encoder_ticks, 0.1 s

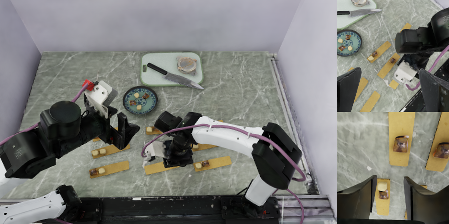R joints 54 94 63 -51 -12 -49, 162 -67 63, -9 21 -97, 97 24 -4, 41. L joints -54 47 69 -41 -9 -11, 167 99 351, 67 -67 -32, -67 -73 14, 88. Camera -179 6 955, 52 -3 -85, -2 -100 3
2664,3123,2763,1464,1916,1492,41,1434,2588,2832,1582,1950,1919,88

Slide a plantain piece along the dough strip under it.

2689,3159,2804,1480,1930,1540,41,1434,2588,2832,1582,1950,1919,88
